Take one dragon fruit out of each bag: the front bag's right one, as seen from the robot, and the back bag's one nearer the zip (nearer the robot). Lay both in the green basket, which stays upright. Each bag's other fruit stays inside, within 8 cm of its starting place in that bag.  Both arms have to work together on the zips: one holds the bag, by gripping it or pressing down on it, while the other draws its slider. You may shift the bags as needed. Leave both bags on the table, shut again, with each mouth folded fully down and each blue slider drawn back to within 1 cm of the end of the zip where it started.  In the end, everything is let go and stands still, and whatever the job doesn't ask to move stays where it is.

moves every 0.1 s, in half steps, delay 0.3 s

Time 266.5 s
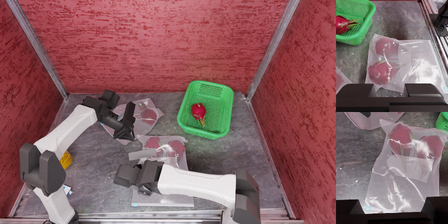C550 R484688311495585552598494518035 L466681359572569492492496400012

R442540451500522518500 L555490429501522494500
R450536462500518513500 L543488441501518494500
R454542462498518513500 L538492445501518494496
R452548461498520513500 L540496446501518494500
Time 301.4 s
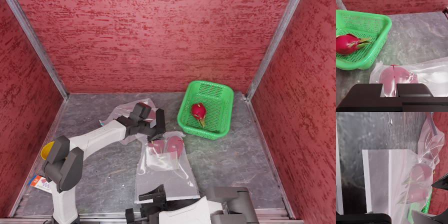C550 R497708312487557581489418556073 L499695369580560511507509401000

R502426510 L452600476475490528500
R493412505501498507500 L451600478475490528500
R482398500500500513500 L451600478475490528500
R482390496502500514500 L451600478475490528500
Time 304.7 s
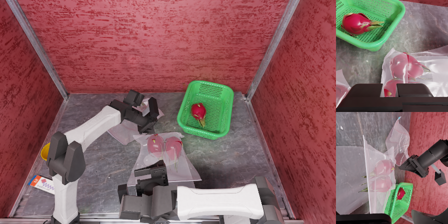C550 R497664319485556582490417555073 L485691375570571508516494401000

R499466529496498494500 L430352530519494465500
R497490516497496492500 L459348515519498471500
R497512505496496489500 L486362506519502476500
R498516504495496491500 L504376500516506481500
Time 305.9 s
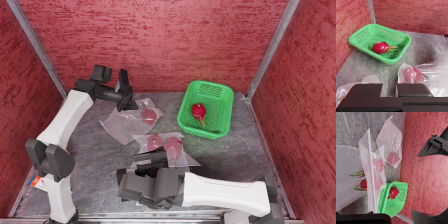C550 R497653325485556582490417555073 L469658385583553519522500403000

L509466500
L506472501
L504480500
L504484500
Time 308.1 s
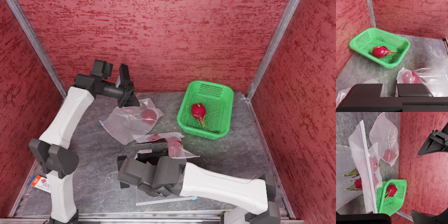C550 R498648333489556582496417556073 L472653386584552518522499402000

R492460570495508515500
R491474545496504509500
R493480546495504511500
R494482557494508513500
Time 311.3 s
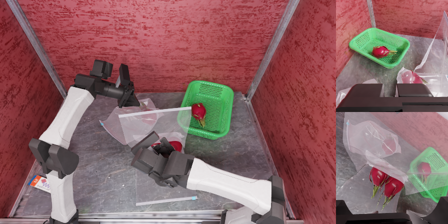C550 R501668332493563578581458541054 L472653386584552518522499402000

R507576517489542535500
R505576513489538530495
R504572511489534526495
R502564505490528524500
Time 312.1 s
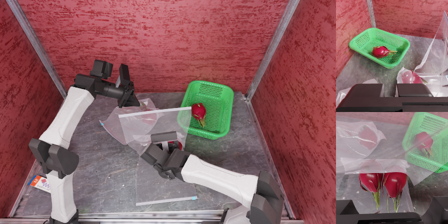C550 R504686340505567574599488504044 L472653386584552518522499402000

R504540500493512510500
R503538499494510508500
R504536497494510508500
R504536497494510508500
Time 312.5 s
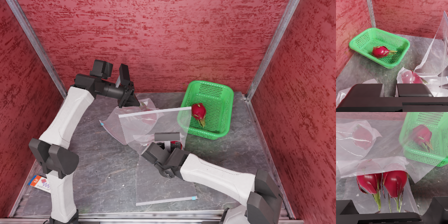C550 R504689341507568573600493498044 L472653386584552518522499402000

R504530497495508506500
R503524495496504504500
R501520494
R502520492
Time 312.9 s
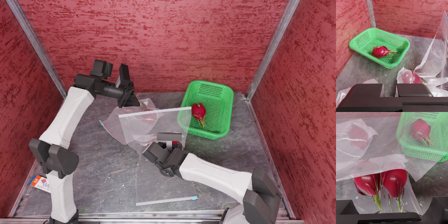C550 R504692342508569572600497492044 L472653386584552518522499402000

R504520493
R504518493
R504514493
R502506496
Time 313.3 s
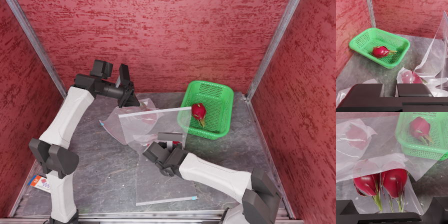C550 R504693342508569572600498491044 L472653386584552518522499402000

hold
hold
hold
hold
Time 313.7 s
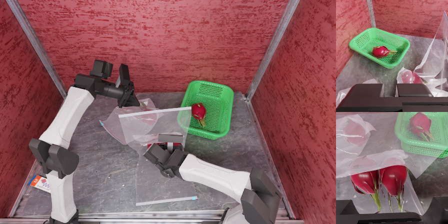C550 R505695341508571570600498491044 L472653386584552518522499402000

R507526508502496501500
R513554515502492501500
R522562509500490496500
R523558507498488490500
R515550510499486493500
R513548511499488493500
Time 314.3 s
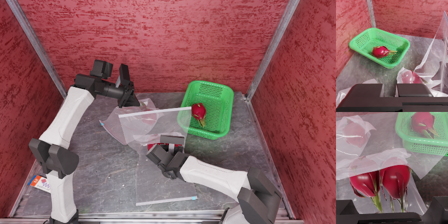C550 R506702344505569572600502491044 L472653386584552518522499402000

R514538503496490489500
R511536501495490488500
R505530507497492492500
R505530509497494492500
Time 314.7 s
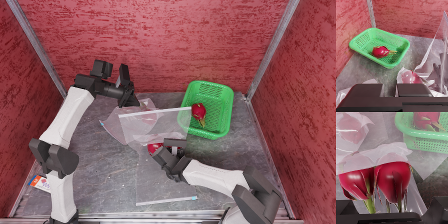C550 R507708346502568573600503494044 L472653386584552518522499402000

R505524503495496491500
R506522501495496491500
R503520504498496495500
R504522506498496495500
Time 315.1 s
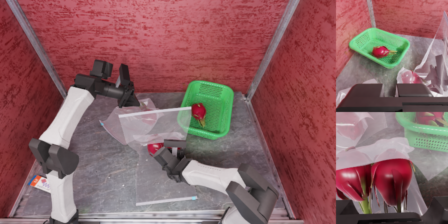C550 R508713347502569573600501495044 L472653386584552518522499402000

R504524504497496492500
R504524504497496492500
R504518502497496492500
R504512500497496492500
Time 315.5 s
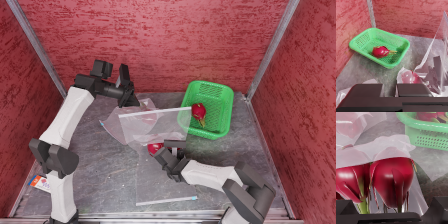C550 R508714348502568573600502495044 L472653386584552518522499402000

R504508500498496495500
R504508500498496495500
R505508498498496495500
R504506497498496495500
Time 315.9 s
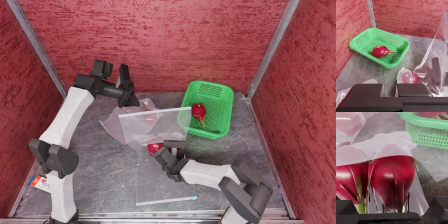C550 R508716349502569573600501496044 L472653386584552518522499402000

R503506499498496495500
R501504498
hold
hold
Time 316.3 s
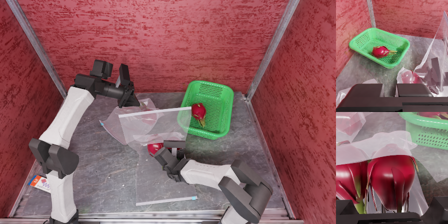C550 R508717349502569572600500497044 L472653386584552518522499402000

hold
R498500499500500500460
R500500500500500500460
R499500502500500500473
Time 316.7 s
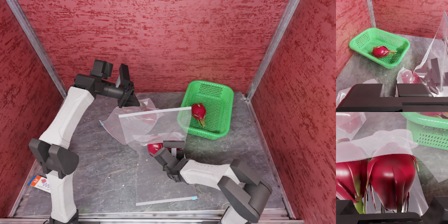C550 R509717349503569572600499498044 L472653386584552518522499402000

R500500500500500500487
R500498500500500500488
R500500500500500500488
hold
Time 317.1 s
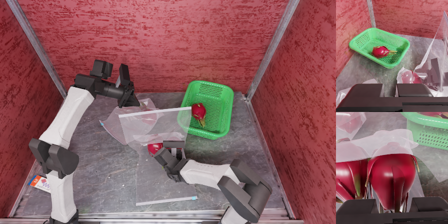C550 R508717349503569572600499498013 L472653386584552518522499402000

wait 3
R498496477
R497492452
R501488434
R501480425
R506458434503512508490
R511436445505520509490
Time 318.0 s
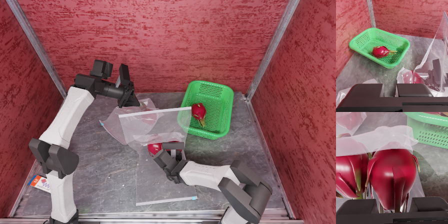C550 R509717345504570571600496499013 L472653386584552518522499402000

R502436474509520513490
R492416494514524520490
R494398495514526522490
R496400496516524521490
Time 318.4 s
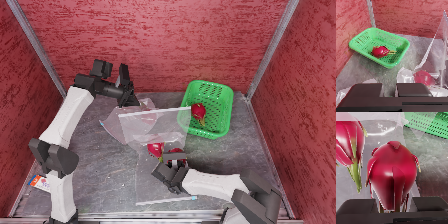C550 R514716331510574566599489498013 L472653386584552518522499402000

R502402505517522524490 L500494473
R521408508514522520490 L501488447500496500500
R535410511512520517490 L504478428
R540412518514520518490 L502454419505494498500
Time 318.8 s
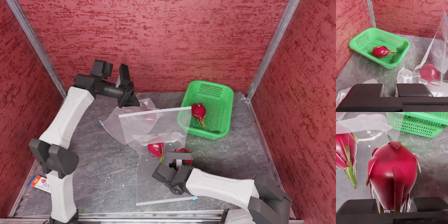C550 R517706327515575565599489489013 L472653386584552518522499402000

R550416520512518517490 L500446420507492499500
R558420518509516513490 L495456420504488500500
R535436515508510511490 L494472448502490501500
R535442519508504511490 L493488461499490502500
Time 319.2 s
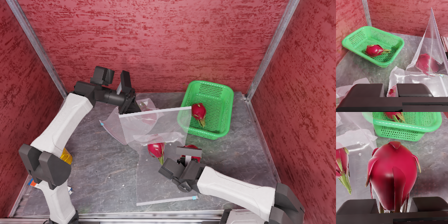C550 R526696326520575564597493478013 L474652374584552518522498402000

R546444525505502509490 L494498468498492504500
R560438527505500509490 L494502462498494504500
R560440536505492507490 L496494458503494504500
R557446543506484505490 L494486457505494503500
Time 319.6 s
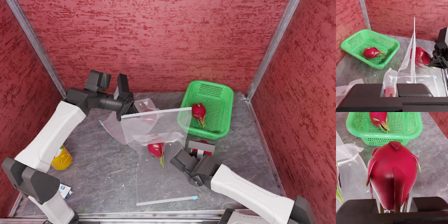C550 R535690329523575562595495471013 L474650366583552519524498403000

R557450548505478503490 L493486459504494502500
R553454551502472501490 L493490459503494504500
R550454556502470501490 L493496459502494505500
R543454561504470502490 L495500460502494505500
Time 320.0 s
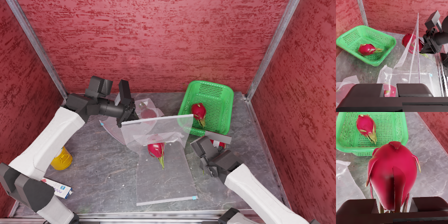C550 R546685334523576561595498468013 L475651360582554519524498403000

R534462570504472502490 L493502459502494505500
R526468578504476502490 L493504459502494505500
R520468577505480503490 L493504461502494505500
R516468581506486501490 L494506462502494505500
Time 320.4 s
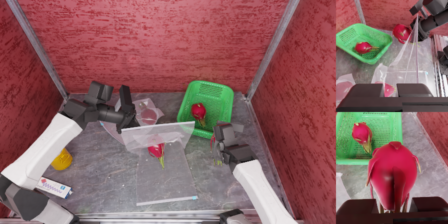C550 R557682343518577561597498474013 L475652354581556519524498403000

R512468588508490502490 L493506461502494505500
R510468592511494501490 L493506461502494505500
R509470594509498500490 L493512461503494508500
R507470595509500500490 L493518459503494508500
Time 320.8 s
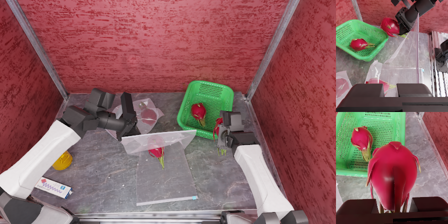C550 R562682357513579560598498481013 L476654346579559518524498403000

R507470599511502501490 L493524459501494507500
R506470570511502501490 L491516473502492505500
R508470571509502500490 L491516473502492505500
R509470580509502500490 L493520470502492505500
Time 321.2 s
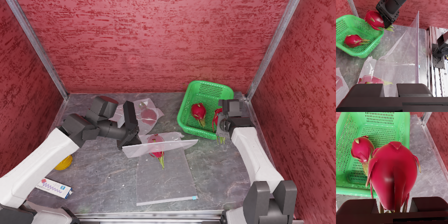C550 R563682369513579559598498481013 L476657340577562517523498403000

R510472597508504502490 L493526459502494505500
R508478566506504501490 L494516472503494504500
R508478564506504501490 L491522473502492505500
R508474573506504501490 L492532471501492507500
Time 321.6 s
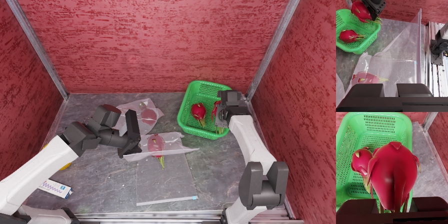C550 R564682383514579560598498480013 L477662333574565517523499403000

R509474594508504502490 L492546462499494511500
R508478566506504501490 L492532476501492507500
R508484564506504501490 L491536478501492507500
R509482571506506501490 L492542476501492507500
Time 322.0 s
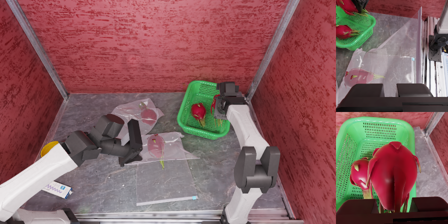C550 R565682395514579560598498479013 L477668327572568516523499403000

R510482588508506502490 L492552467499494511500
R512504575501506503490 L491564469498492513500
R509522563496506504490 L492572476500492513500
R508526551494506504490 L489568481500492513500
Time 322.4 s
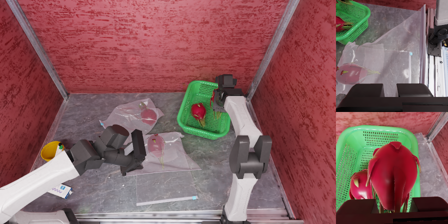C550 R565683404515579559598498479013 L477674323569571515523499403000

R506542534491506505490 L488568488501492512500
R502552523490506506490 L490570493499492511500
R502560514487506509490 L489576495498492513500
R501560512489504508490 L490586497498494513500
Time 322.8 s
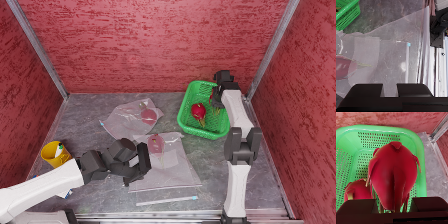C550 R567691413515583553597497478013 L478687318563576515523500403000

R502556510494504508490 L488594501497494514500
R502542510497504505490 L487586500496494513500
R501540507500504504490 L487576505496494512500
R501548503 L488562510498496508500
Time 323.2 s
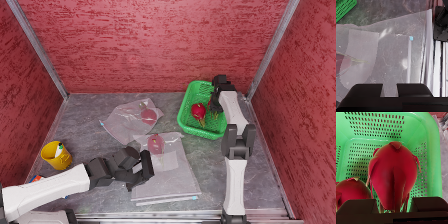C550 R567702414513588545597497478013 L478697317561578515524500403000

R499550497498504504490 L488554512498496508500
R500534496498506504490 L487540509498498508500
R501516498499506502490 L487534509499498506500
R502504501 L489530513
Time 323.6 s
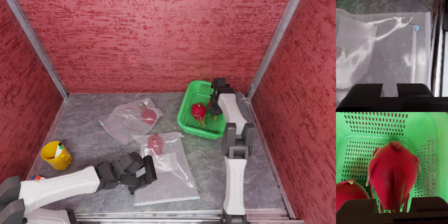C550 R567708415512588546598498478013 L478708318558580514524500403000

R502504501 L487532513
R502504501 L485532513499498506500
R502504501 L484530510499498506500
L487528509
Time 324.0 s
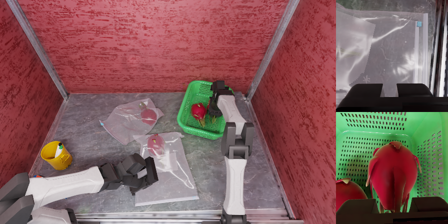C550 R567711415512589545597498478013 L478712318556581514524500403000

R503504499 L486528511
L487526509
L486520506
L487514505
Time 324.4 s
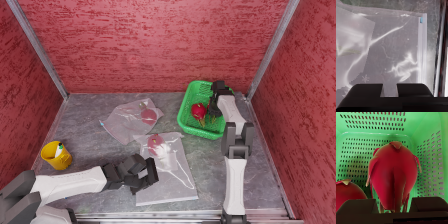C550 R567711415512588545597499476013 L478715319556582514525500403000

L488510505
L488512505
L488512505
L489510504
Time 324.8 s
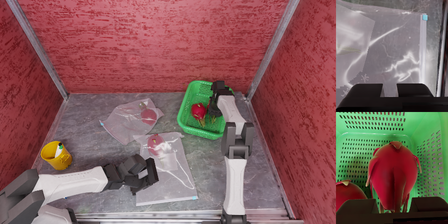C550 R567711415512588545597499476013 L477716319555582514525500403000

L495506502
hold
hold
hold
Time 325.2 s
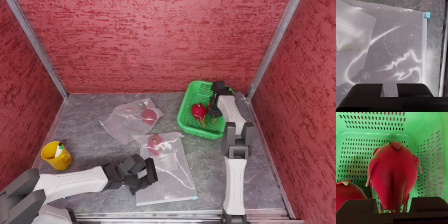C550 R567711415512588545597499476013 L476717320554583514525500403000

R501500498500500500514 L497478501
R501500498500500500507 L498452499
R501500498500500500526 L503428508501502498500
R497490505502498501514 L517406520506504492500
R493464501503498499513 L538384550511518478500
R491440496 L545376562511532470500
